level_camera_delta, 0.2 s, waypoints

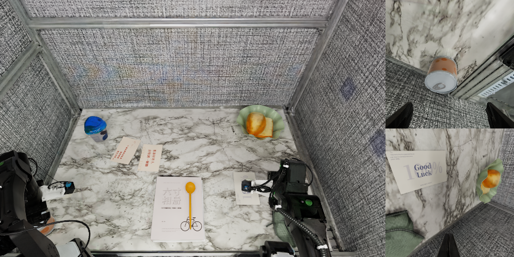R 270 715 351, 6 77 64, 6 -64 77, 0. L -508 743 264, -19 98 -8, 52 3 -85, 90. Camera 888, 0 77 64, 100 0 0

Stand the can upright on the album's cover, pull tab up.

R500500500 L466518501495523500501
